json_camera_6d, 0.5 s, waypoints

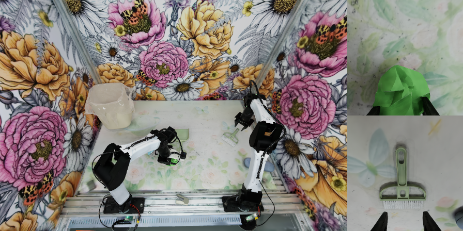R 432 78 966, -7 69 72, 71 54 -45, 41. L -27 263 855, 22 68 70, -19 74 -65, 45. Camera 884, 0 -64 -77
{"right": {"position": [0.432, 0.078, 0.966], "rotation": [0.699, -0.485, 0.526, 0.712, 0.542, -0.446], "gripper": 0.041}, "left": {"position": [-0.027, 0.263, 0.855], "rotation": [0.955, -0.008, -0.297, -0.194, 0.738, -0.647], "gripper": 0.045}}

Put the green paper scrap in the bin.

{"right": {"position": [0.432, 0.078, 0.966], "rotation": [0.699, -0.486, 0.525, 0.712, 0.542, -0.446], "gripper": 0.042}, "left": {"position": [-0.030, 0.252, 0.849], "rotation": [0.954, -0.017, -0.298, -0.185, 0.750, -0.635], "gripper": 0.000}}
